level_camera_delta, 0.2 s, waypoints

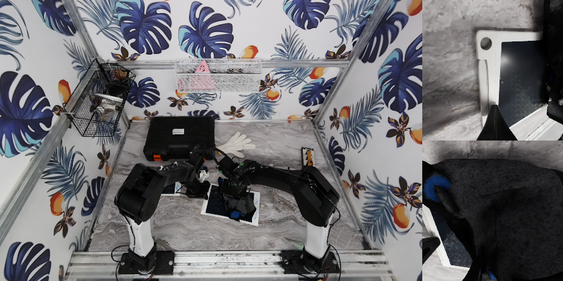R 76 855 374, -17 99 3, 96 17 -23, 25. L -29 879 380, 44 89 -12, 87 -46 -18, 0. Camera 897, -1 77 63, 100 1 0

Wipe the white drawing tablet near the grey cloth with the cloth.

R519444489495498494475 L494512493498500504500
